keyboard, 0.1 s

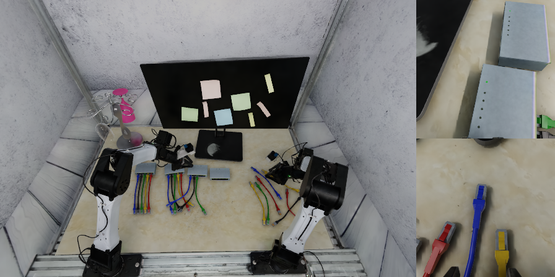R 296 840 524, -57 72 40, 62 6 78, 34. L -94 822 571, 78 63 9, 13 -2 -99, 14. Camera 877, 0 74 67, 100 1 0

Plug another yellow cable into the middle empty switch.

L> x1
